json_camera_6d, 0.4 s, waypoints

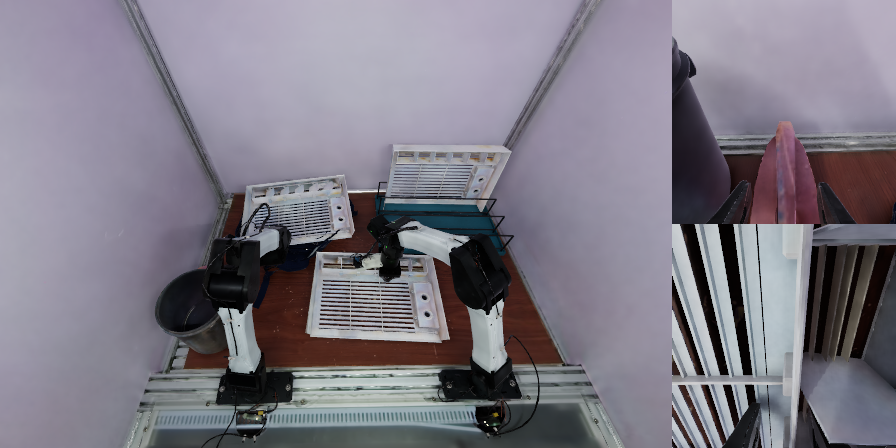R 174 174 928, 1 64 77, 5 -77 64, 31. L -347 123 864, -96 16 24, 3 -78 63, 41. Camera 861, -1 -63 -78
{"right": {"position": [0.174, 0.174, 0.928], "rotation": [-0.999, -0.034, 0.037, 0.050, -0.768, 0.639], "gripper": 0.031}, "left": {"position": [-0.347, 0.123, 0.864], "rotation": [-0.290, -0.611, -0.737, 0.029, -0.775, 0.631], "gripper": 0.041}}

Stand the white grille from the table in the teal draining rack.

{"right": {"position": [0.171, 0.168, 0.926], "rotation": [-0.998, -0.038, 0.041, 0.055, -0.813, 0.579], "gripper": 0.030}, "left": {"position": [-0.347, 0.123, 0.864], "rotation": [-0.290, -0.612, -0.736, 0.030, -0.774, 0.632], "gripper": 0.042}}
